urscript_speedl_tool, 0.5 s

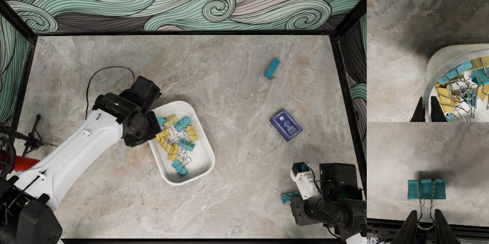R 314 696 -23, -1 100 4, 99 0 14, 20. L -109 691 180, 12 99 4, 92 -13 38, 9. Camera 753, -1 95 30, 100 1 0

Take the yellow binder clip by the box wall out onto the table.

speedl(in_tool([0.001, 0.001, -0.024, 0.00, 0.00, 0.05]), a=5) # right
rq_move(154) # right
speedl(in_tool([-0.003, 0.004, -0.024, -0.01, -0.02, 0.00]), a=5) # left
rq_move(176) # left
